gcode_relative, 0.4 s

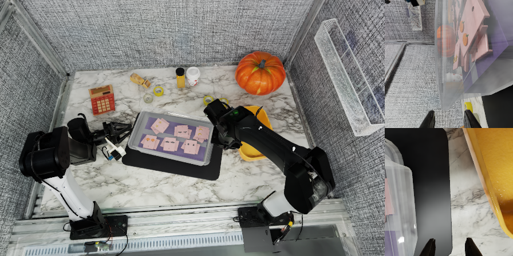R 261 -174 108, 18 -7 -98, -29 -96 1, 28. L 356 201 93, 31 -95 -6, -4 5 -100, 31. Camera -87 -25 889, 47 -3 -88, -6 -100 0

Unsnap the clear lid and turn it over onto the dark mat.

T1 G91 G1 X0.4 Y-1.2 Z-9.4 A0.0 B0.0 C0.0 S27.3
T2 G91 G1 X-2.5 Y-8.0 Z0.3 A0.0 B0.2 C-0.2 S30.6
